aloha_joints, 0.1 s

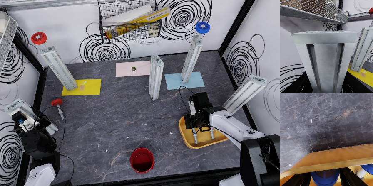R joints 10 95 52 -32 1 5, 318 -251 33, 24 3 -97, 8 -100 -1, 58. L joints 16 60 14 47 -26 1, 293 466 230, 74 67 2, 67 -74 -1, 61. Camera 15 4 865, 50 1 -87, -1 -100 -1
[0.271, 1.044, 0.244, 0.818, -0.455, 0.023, 0.65, 0.180, 1.665, 0.900, -0.563, 0.012, 0.095, 0.62]

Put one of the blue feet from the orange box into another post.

[0.273, 1.034, 0.251, 0.813, -0.445, 0.020, 0.42, 0.180, 1.665, 0.900, -0.563, 0.012, 0.094, 0.42]
